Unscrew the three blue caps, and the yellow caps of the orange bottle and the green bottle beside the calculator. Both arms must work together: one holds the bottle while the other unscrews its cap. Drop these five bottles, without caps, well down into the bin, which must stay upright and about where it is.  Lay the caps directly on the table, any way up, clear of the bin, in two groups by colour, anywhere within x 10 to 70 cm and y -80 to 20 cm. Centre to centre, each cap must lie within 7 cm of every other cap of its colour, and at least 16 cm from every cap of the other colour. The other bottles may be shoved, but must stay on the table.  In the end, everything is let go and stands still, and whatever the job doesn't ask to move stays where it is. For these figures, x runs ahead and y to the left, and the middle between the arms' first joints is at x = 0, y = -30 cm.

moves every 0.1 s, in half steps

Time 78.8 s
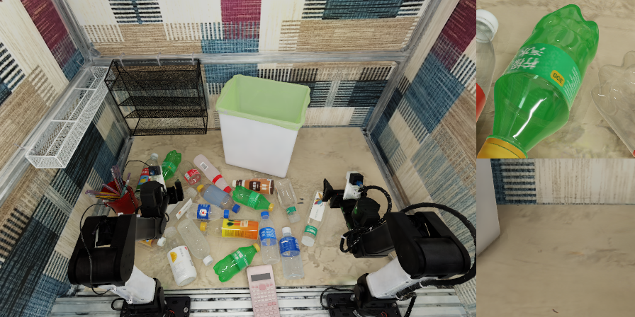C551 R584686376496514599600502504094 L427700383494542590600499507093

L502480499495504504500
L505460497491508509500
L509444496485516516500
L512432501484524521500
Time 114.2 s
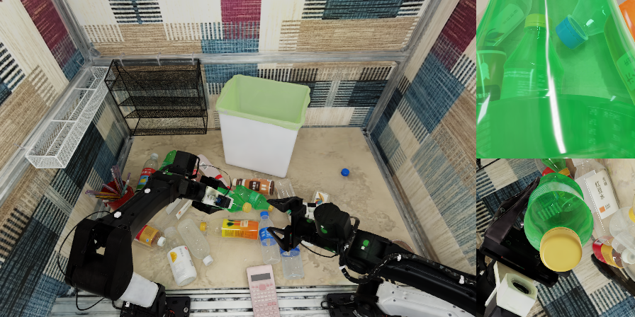C551 R520663335423534554502586448087 L488684359570570512462551423062

L509482500500502491500
L506486499499502494500
L504492498
L502494499
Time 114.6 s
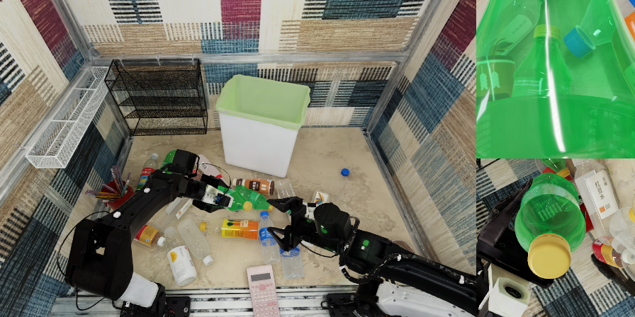C551 R520663335423534554502586448088 L489682359572568512463553424062

hold
hold
hold
hold
R484504512
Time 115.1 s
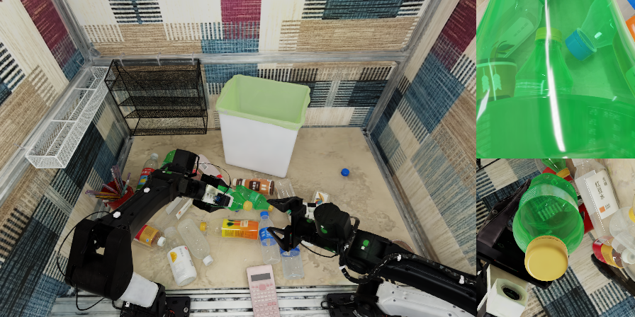C551 R520663335423534554502586448088 L489682359573568511463553424062

R466510525
R449514538
R443508543
R456490532506500508500
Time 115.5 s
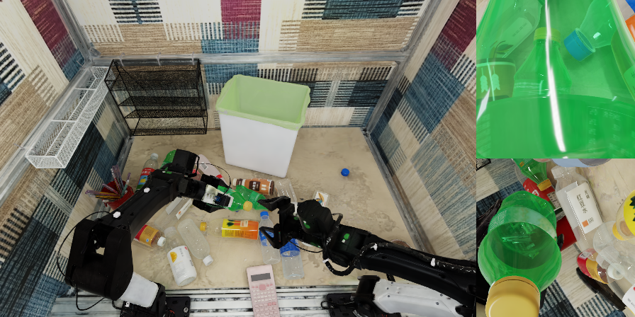C551 R514670339425540552506583445088 L489682359573568511463552423062

R463472529509500514500
R465468528509500514500
R465480528506500508500
R473486522505500506500
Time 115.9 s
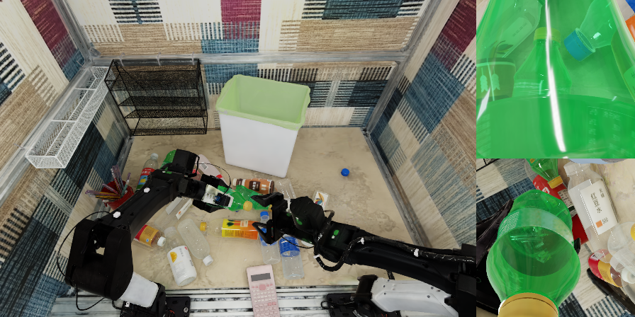C551 R510669342424537553504585447088 L489682359573568511463552423062

R477486517504500505500
R479484517504500505500
R477486517504500505500
R479490517
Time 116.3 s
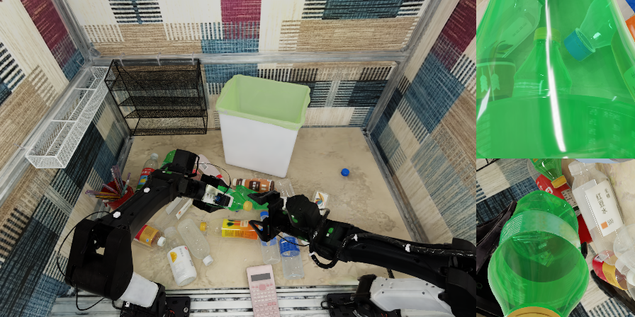C551 R507670344423536553503585447088 L489682359573568511463552423062

R479492517
R479490517
R483486515
R487486510
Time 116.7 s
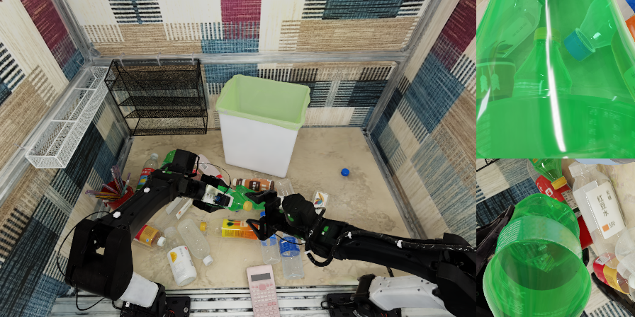C551 R506670345423536553503585448088 L489682359573568511463552423062

R491486509502500504460
R493488508502500504460
R493488508502500504460
R493490508501500502473
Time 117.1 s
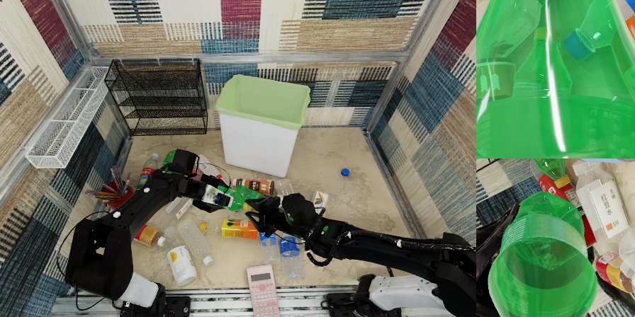C551 R505669346423535554502585448034 L489682359572568511463552423062

R494492505501500502482
R496498502500498500493
R497498499500498500493
R497498499500498500493
R497498499536482474490
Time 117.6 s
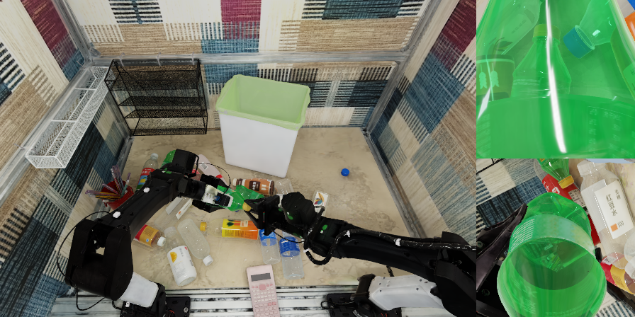C551 R505669346423534554503586449029 L489682359572568511463552423062

R497498499573466448490
R499498498604454426490
R499500498621446414490
R499500498629442408504
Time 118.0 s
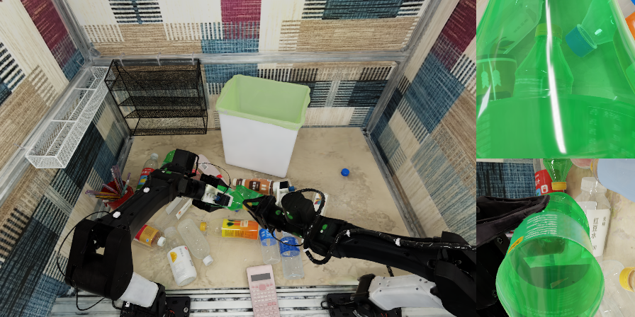C551 R503668345423535553538592494029 L489682359572568512463552423062

R499500498632440404500
R499500498633440403490
R499500498633440403490
R501500497633440403490
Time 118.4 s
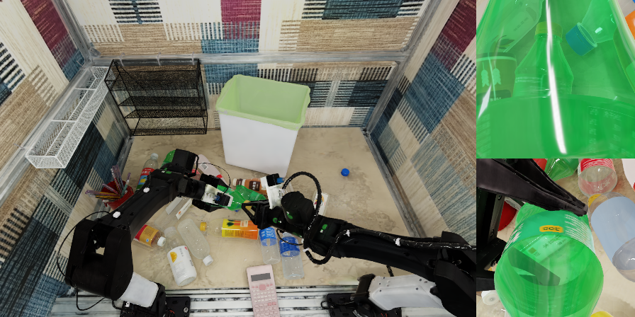C551 R502668343423537553564551557029 L488682360572569512463552423062

R501500497633440403504
R499500498597456429500 L505498496
R498500496563472455490 L506496495
R498500496534484477490 L508496494498504496500
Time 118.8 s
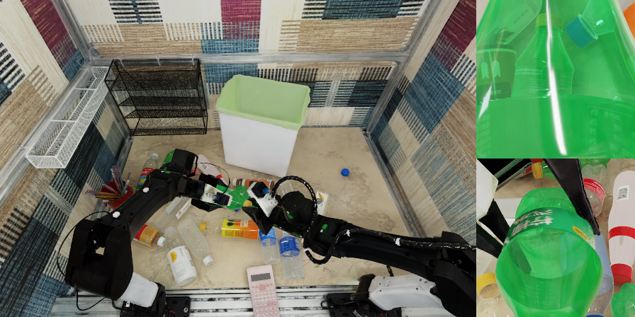C551 R502670342424538553557499582029 L487683360571569513464552423062

R498500496516492488490 L508496494498504496500
R499500498508496494490 L508496494
R498500496505496497504 L506496495
L506496495
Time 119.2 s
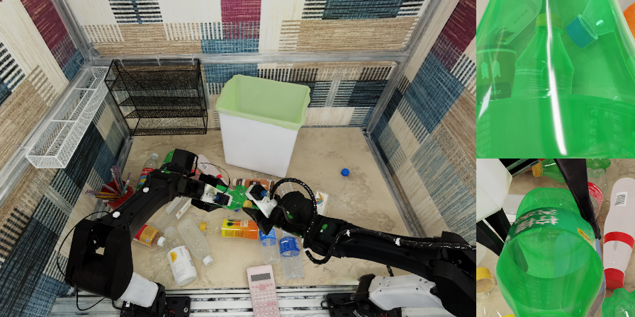C551 R502670342425538553555492583029 L487683360571569513464552423062

R501500497500500500490 L506496495
L506496495
L506496495
L506496495
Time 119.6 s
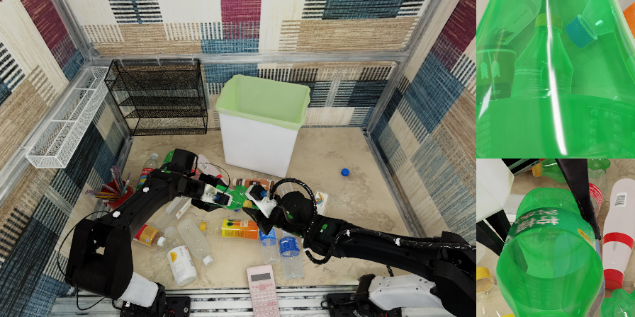C551 R502670342425538553555492583029 L487683360571569513463552423062

L506496495
R515496490498500501504 L505496496
R532490483 L505498496
R554488474 L505498496
R574492469496502497500 L497506499
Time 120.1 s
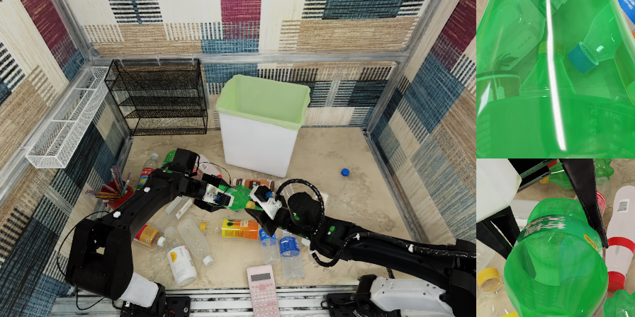C551 R505666339422536552553492584029 L491680358575565509463553424062

R591502477489512492500 L485490511501492506500
R599510484484518485500 L478470519502490510500
R592530483474520479500 L483440530507488510500
R587546487468524475500 L485422538511484508500
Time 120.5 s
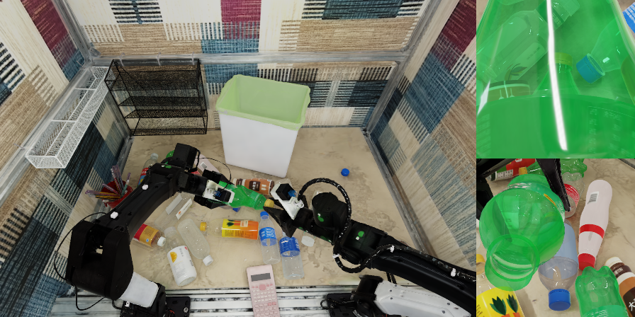C551 R518661337427538557559493580029 L492674359576565509463554424062

R573546490469522477500 L483436535509484509500
R567536492471524481500 L481442538509476509500
R568526494472526482500 L481440544511470510500
R573522496470528483500 L482430555515464508500
